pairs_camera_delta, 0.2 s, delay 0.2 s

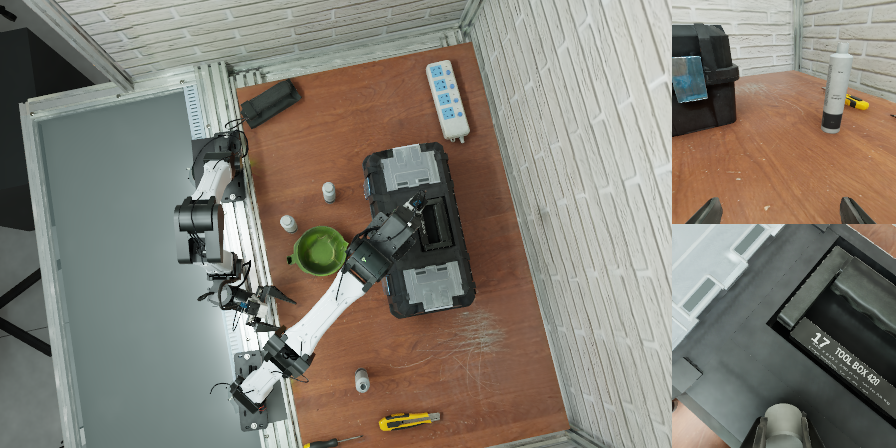R 147 2 1137, 36 -29 89, 75 65 -9, 20. L -127 233 1229, 95 31 -4, -31 94 -12, 70. Camera 1332, -1 -13 -99

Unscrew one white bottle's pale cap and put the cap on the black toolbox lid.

R: position x=+1 y=-1 z=-1 rotation rx=+0.5 ry=+0.3 rz=+0.2 grip=-20 | L: position x=+0 y=+0 z=+1 rotation rx=+0.5 ry=+0.0 rz=+0.0 grip=+1
